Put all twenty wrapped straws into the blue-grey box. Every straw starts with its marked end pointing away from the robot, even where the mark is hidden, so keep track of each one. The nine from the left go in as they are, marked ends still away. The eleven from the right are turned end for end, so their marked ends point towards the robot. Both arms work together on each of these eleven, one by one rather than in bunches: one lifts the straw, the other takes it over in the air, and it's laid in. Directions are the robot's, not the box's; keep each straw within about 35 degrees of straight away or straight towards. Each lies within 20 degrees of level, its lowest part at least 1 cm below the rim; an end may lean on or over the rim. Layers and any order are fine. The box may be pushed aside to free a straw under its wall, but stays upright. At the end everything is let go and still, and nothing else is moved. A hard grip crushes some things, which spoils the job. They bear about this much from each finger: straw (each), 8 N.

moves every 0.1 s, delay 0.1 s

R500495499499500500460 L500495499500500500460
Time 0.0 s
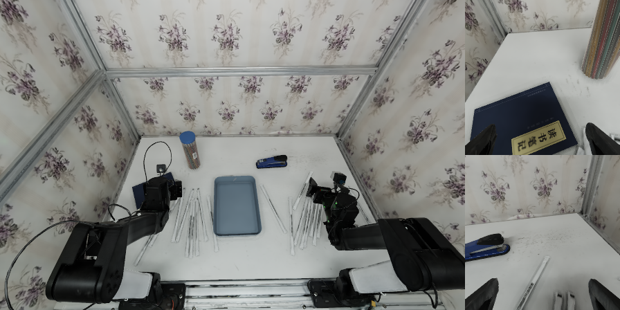C550 R593672360514519597599506484090 L430679366477546586597516517091

R499490498499500500460 L501490498499500500460
R493479484490501501460 L507477485495501497460
R487472470481502501465 L512463474491502495466
R480471452467503503476 L521453457485503492476
R480489437452505503493 L527457443477504490492
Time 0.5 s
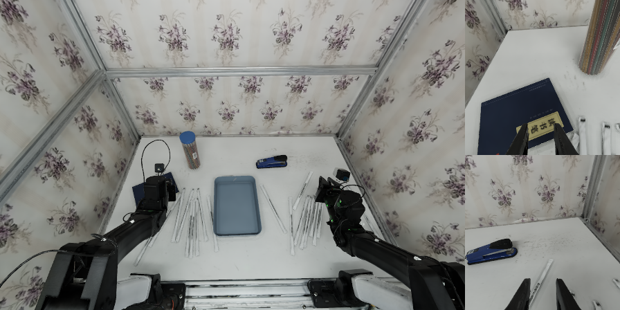C550 R589658356512520597599507486021 L432671361479550584598515515022

R479521422437507503500 L529480427468505489500
R478532406429508503500 L528500417462505489500
R479528396430510503500 L527517412459505490500
R484518391434512503500 L526520411459506491500
R494516406446512501500 L519516426466504493500
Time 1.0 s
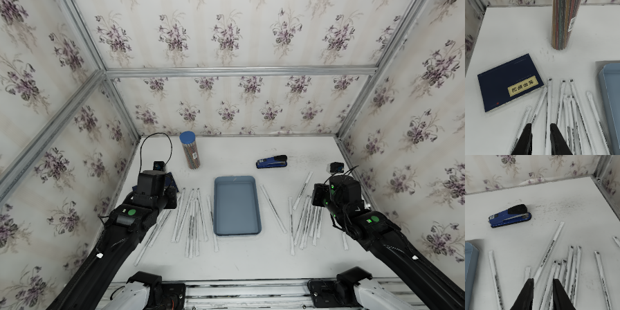C550 R578656344508558581599507485018 L443657342492570571600506505017

R506518425458512498500 L513510440474502495500
R514517447472510496500 L506505461484500497500
R513513467484507497500 L502500476491499498500
R507505482492504498500 L500495487496499499500
R503500490496502499500 L500493493
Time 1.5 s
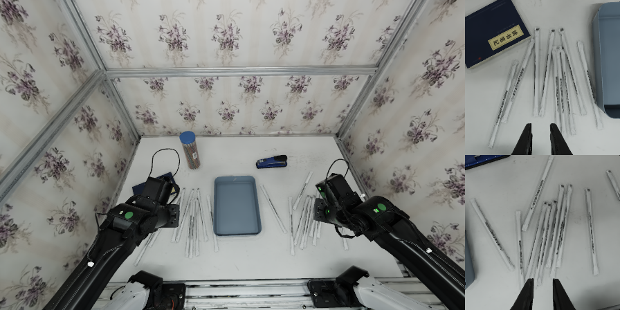C550 R576660322512587547597500474018 L448662322499589546600502499017

R501499494 L500492496
R500498495 L500492497
R500497497 L500493498
R500497499 L500495498
R501498500 L500498499
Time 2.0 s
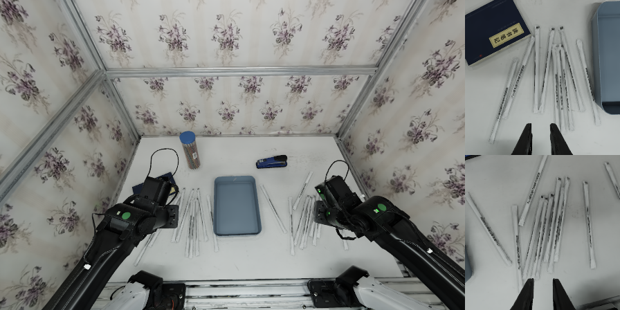C550 R576660320513589544596499473018 L448661321499589546600501499017

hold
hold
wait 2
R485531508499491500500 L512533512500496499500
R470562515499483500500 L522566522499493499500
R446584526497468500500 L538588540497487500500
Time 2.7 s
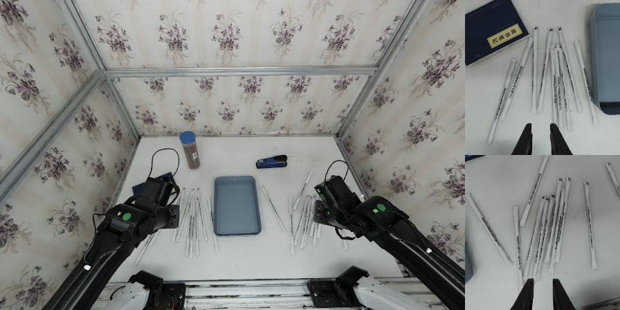C550 R575663320512589544597499476018 L450664321500589546600500499017

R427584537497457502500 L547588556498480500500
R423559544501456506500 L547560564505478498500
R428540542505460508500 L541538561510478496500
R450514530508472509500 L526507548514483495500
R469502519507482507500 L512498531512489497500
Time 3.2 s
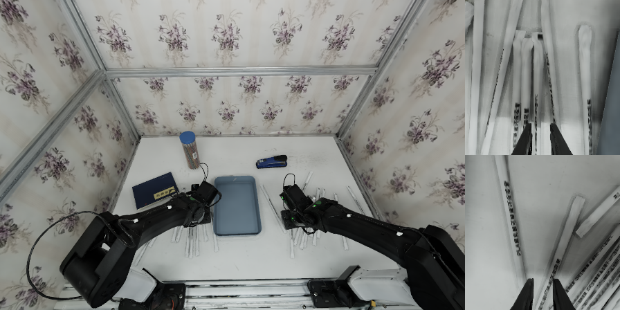C550 R555693330498594535598495519018 L467695335491594534599505514017

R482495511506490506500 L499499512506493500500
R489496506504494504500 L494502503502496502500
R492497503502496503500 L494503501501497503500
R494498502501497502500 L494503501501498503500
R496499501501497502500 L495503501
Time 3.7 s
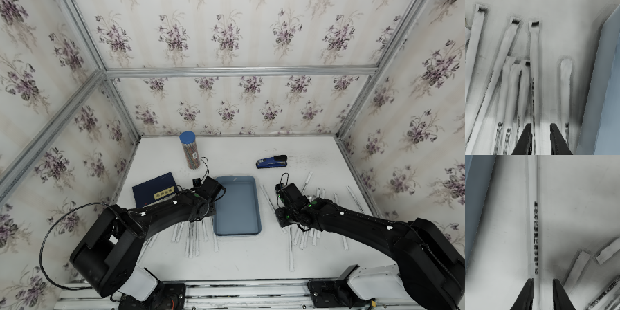C550 R550693334490591540596498528018 L470694340491591540598500522017

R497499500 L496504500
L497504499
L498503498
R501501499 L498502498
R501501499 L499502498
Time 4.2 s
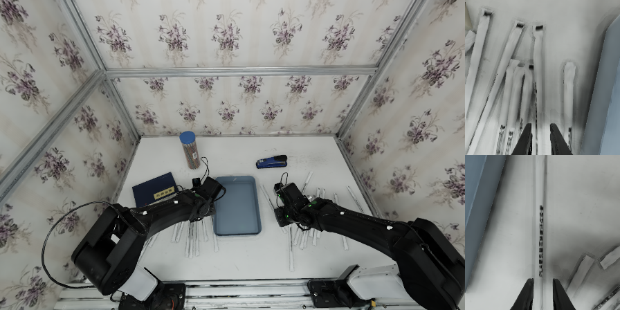C550 R549693334488591540595499531018 L469694341489591541597501523017

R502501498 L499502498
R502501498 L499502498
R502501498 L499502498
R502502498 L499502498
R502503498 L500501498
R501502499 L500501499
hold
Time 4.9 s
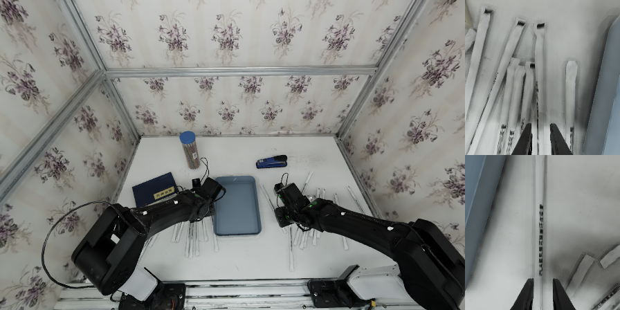C550 R549693334488591540595499531018 L469694340489591540597502523017

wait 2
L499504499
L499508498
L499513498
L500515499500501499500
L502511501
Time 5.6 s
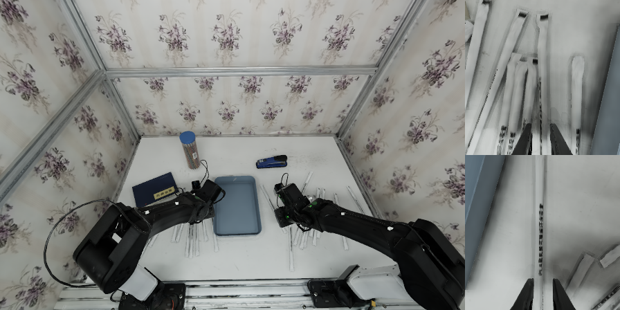C550 R549693334488591540595499531018 L468698339488591539597503523017

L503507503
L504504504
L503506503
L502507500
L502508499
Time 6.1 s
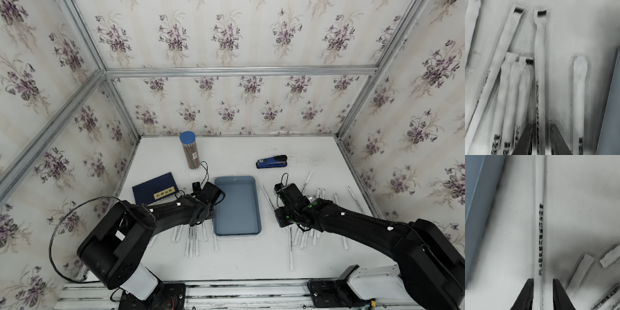C550 R549693334488591540595499531018 L469700340489591541597501523017

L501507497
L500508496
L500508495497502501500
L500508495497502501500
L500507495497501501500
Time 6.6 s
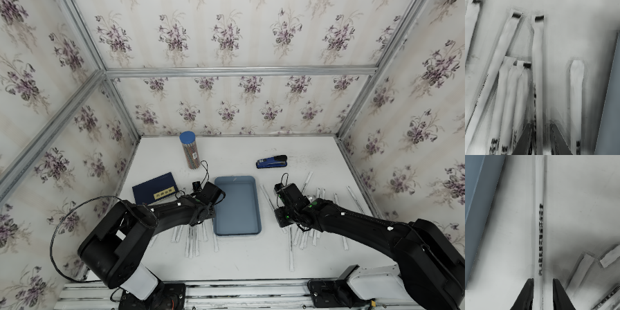C550 R549693334488591540595499531018 L469700341490590543597501523017

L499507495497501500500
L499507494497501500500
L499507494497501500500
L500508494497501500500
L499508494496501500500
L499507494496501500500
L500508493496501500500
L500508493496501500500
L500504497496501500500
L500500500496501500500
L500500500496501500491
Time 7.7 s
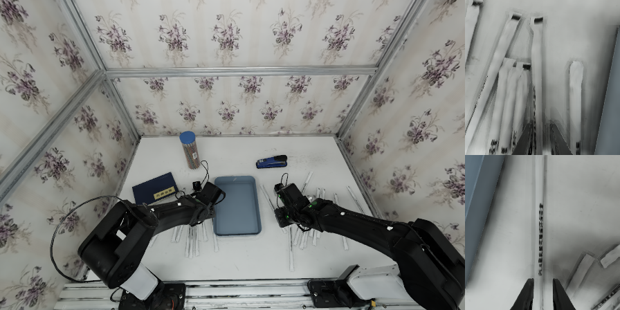C550 R549693334488591540595499531018 L469700341490590543598501522017

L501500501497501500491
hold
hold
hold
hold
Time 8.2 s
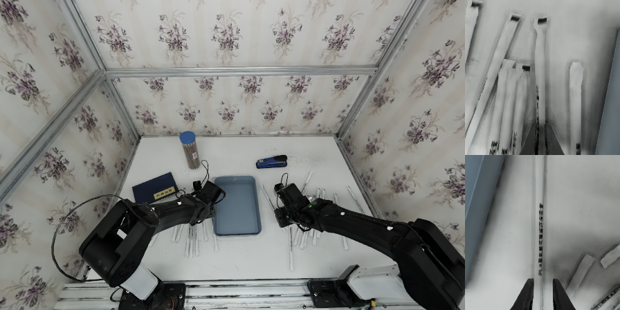C550 R549693334488591540595499531018 L469700342489590542598501522007

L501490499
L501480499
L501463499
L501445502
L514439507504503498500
